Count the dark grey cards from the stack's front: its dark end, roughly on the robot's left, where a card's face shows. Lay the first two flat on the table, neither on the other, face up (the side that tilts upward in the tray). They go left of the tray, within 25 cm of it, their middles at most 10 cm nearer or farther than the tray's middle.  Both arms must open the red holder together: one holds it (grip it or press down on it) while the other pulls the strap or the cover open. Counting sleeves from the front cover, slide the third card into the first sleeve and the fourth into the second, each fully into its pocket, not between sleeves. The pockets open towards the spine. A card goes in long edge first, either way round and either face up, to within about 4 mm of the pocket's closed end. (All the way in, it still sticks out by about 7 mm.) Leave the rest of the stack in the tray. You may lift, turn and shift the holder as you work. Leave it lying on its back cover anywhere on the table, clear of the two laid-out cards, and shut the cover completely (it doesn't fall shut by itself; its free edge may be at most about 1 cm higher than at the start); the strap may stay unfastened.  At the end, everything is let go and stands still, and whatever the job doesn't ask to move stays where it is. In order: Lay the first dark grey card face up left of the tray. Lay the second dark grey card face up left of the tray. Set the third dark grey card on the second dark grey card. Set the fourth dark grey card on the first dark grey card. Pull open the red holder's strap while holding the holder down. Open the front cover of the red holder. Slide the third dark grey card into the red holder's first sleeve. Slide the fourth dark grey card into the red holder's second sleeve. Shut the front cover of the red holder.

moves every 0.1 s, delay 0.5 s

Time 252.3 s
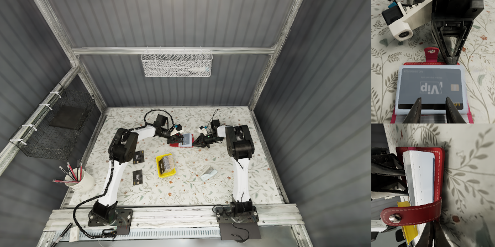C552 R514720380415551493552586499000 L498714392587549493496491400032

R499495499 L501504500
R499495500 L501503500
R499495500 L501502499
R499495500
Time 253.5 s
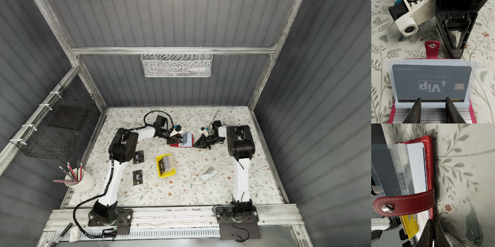C552 R516720377415551491552585495000 L497716392587549493497491400032

R501486506503500498511
R501487504502500496508
R500490503501500496514
R498492502500500496510
R497492502500500496515
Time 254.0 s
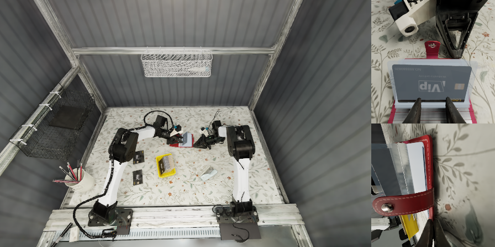C552 R516720378415552492552585495002 L497716392587549493497491400032

R497491502500500496511
R494492502500500496509
R492494501500500496500
R490498500499501496500
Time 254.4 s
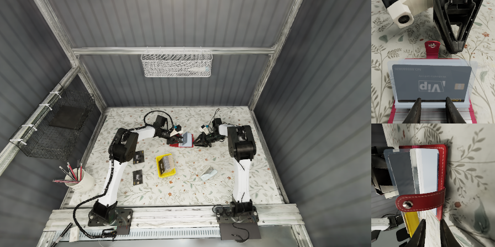C552 R516716379416554493554584497018 L497716392587549493497491400032

R489499500499501497500
R492500502
R494501502500501497500
R496503503500502496500
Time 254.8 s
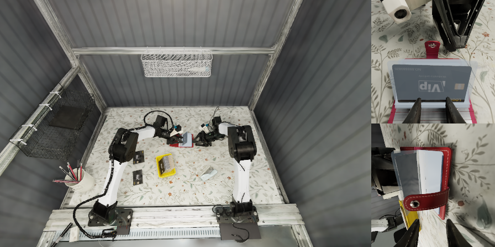C552 R515715379418557493557582499034 L497716392587549493497491400032

R496504503501502496506
R495504503501501495506
R496505502501501495506
R496505501500501495500
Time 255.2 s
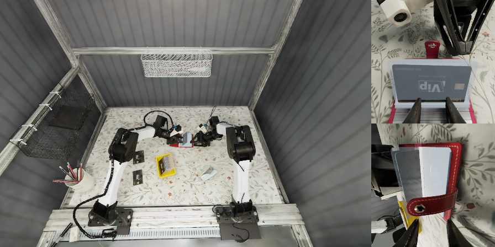C552 R513715379419559492559581498034 L497716392587549493497491400032

R497504502500501496500
R498502502
R498501502
R498501502
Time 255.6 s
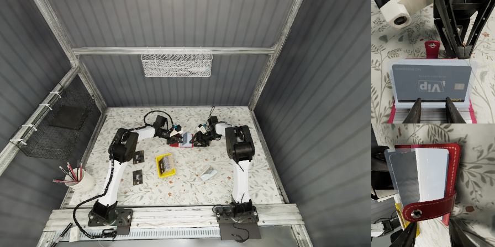C552 R513716379422562492562578498040 L497716392587549493497491400032

R498501502
R498501502
R498501502
R499501502
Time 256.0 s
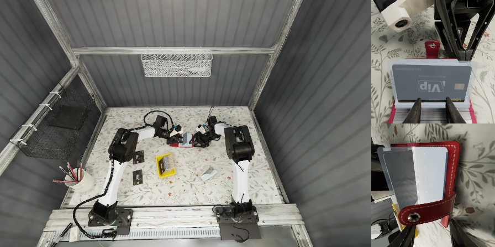C552 R512717379423564492564577498042 L497716392587549493497491400032

R499501502
R499501502
R499501502
R499501502
hold
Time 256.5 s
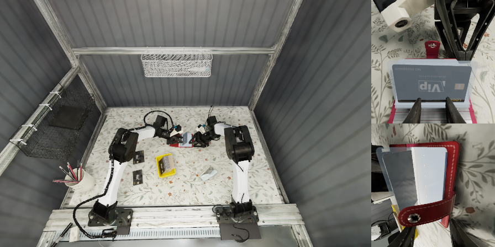C552 R512717379424565492565576497042 L497716392587549493497491400032

hold
hold
hold
hold
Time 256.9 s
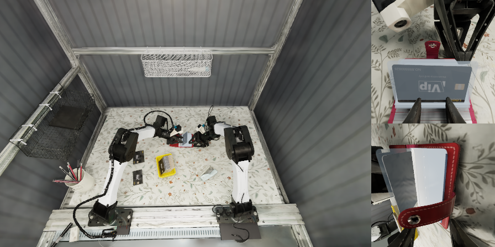C552 R512717379425565492566576497042 L497716392587549493497491400032

hold
hold
R500497499
R500493499499501501500
R497492499
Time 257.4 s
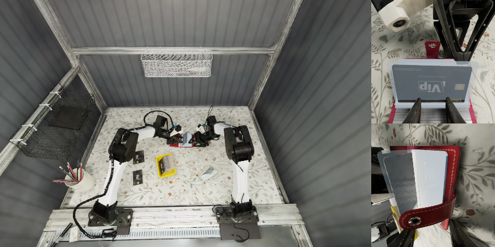C552 R512716380425565493566575498042 L497716392587549493497491400032

R495491498
R494492498
R493493498500500500500
R493495498
R493496498501500499500
R494497498501500499505
R494498498501500499505
R495499498501499497505
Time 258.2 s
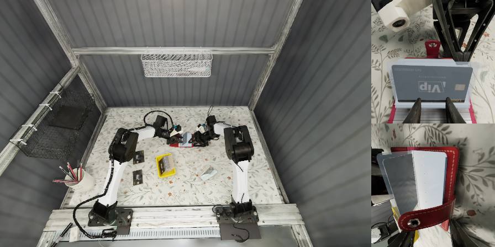C552 R511717379425566493566575496042 L497716392587549493497491400032

R495501498501500496500
R495501497501499495500 L496496500
R496501497500500494500 L493493499
R496501496500500494506 L482484499499499501507
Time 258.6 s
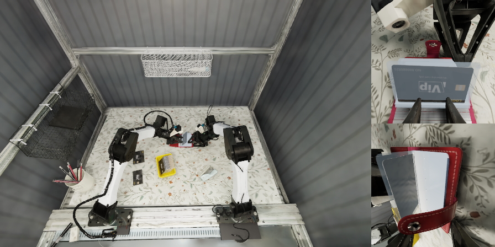C552 R510716380425566493566575496047 L497716392587549493497491400032

R496501496500500493506 L471475500499498503507
R498501495499500494500 L470472501500498503500
R500502495498500493506 L466468501501497504510
R501502495498501492506 L465469496501497505510
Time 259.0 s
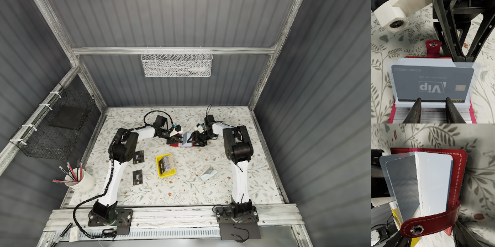C552 R510716380426567494568574497049 L497716392587549493497491400032

R501502494498501492500 L466475492500498506505
R502503494498501492505 L464478487500497507511
R502503494498501491505 L462482482500497507511
R502503494498501491500 L460484477499497507506
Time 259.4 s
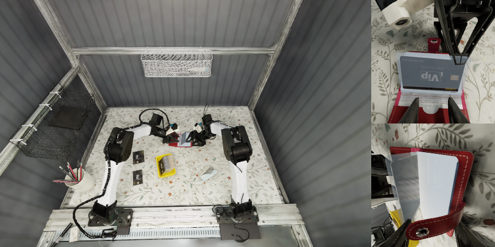C552 R507716380429570494570571499055 L490711393586551495500490401041

R503503494497502492500 L470486485500498505500
R503503494497502493507 L470486486501498505512
R502502494497501492507 L468487483501498506512
R502503494498501491500 L462487477500497507507
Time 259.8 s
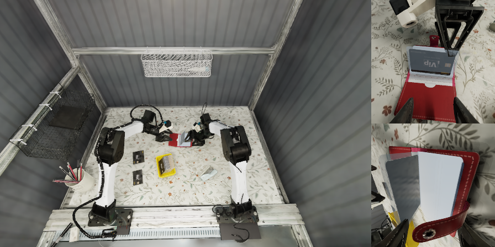C552 R506715380432573494573568499062 L479704391583556498505490401055

R504504494498501492500 L470486484500498506500
R503503494497502493507 L469488484500498505511
R502503494497502493507 L467492481500498506510
R502504494497502491500 L460494475498497507506
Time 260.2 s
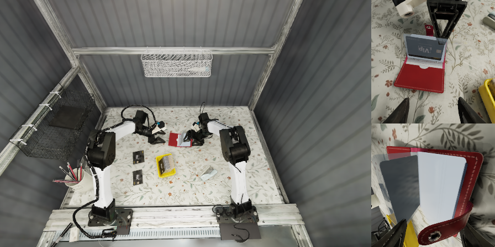C552 R505715381435576494576565499068 L469701386580560501509489401066

R504505494497501492500 L469493482499498505500
R503504494497501492507 L470495482500499505506
R503504495497501492506 L469500479499500504506
R502504495497501492500 L462504474498499505500
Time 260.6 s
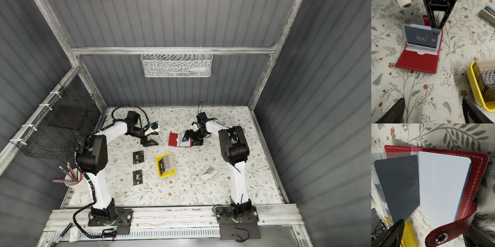C552 R504715380438579495579562500075 L459697381576565504513490401077

R503505495497502493500 L470501481499499504500
R502506495497502493507 L471501480500500504505
R502507495497502493507 L469502479500500504505
R501506495497501492500 L463504474499500504500
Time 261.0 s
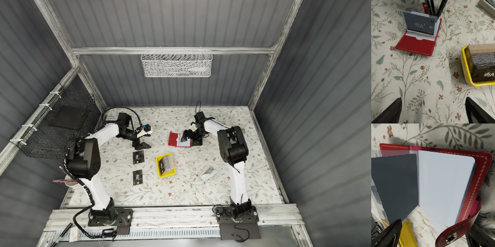C552 R504714380443582495582557500081 L449696376573569507518491402084

R503507495496501493500 L470503480499500503500
R503508495496502492506 L475506480499501503505
R504510494496502492506 L479509481498501503505
R504510494496502491500 L479511480498501503500
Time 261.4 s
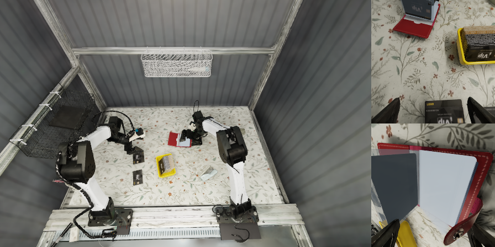C552 R503714380447585495585553500087 L439697371569571509521491403089

R504509494496502493500 L483507486
R505509495496502493500 L491509490
R506510494496502492500 L498510493
R506510495496502492500 L499513494
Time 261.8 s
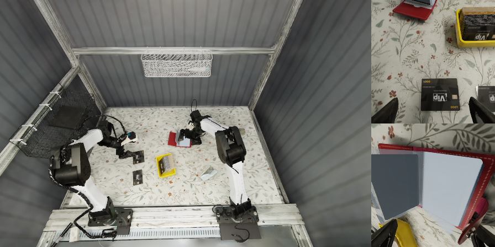C552 R501713381450587496587550501093 L428699366567574511524493403093

R505510494496501492500 L499512496
R506510494496501493500 L499513497
R507509494496501494500 L499512497
R506510494496502492500 L499511497
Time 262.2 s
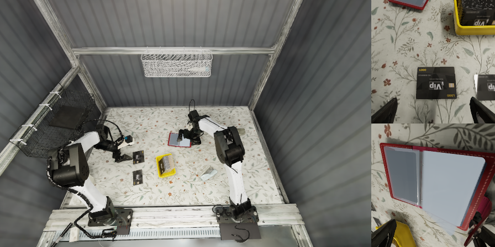C552 R501714380455589496589545500095 L424702362565575510524492403095

R505511494497502489500 L499509497497500499500
R503510495497501488500 L499508496496500499500
R503509494498501487500 L499508495496500499500
R504509495498501487500 L499508495496500499500
